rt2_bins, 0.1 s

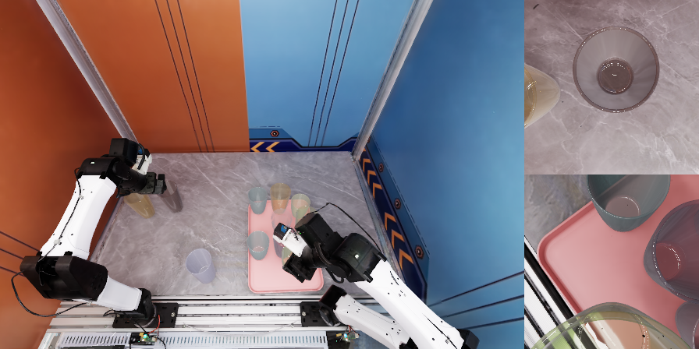R 114 -173 212, 28 39 -88, 82 -58 0, 72. L 348 307 247, 43 2 -90, 2 -100 -1, 93. Camera -127 -87 880, 64 1 -77, -1 -100 -1

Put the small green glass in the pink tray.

0 126 131 128 128 129 131 97 128 128 128 128 128 127 1
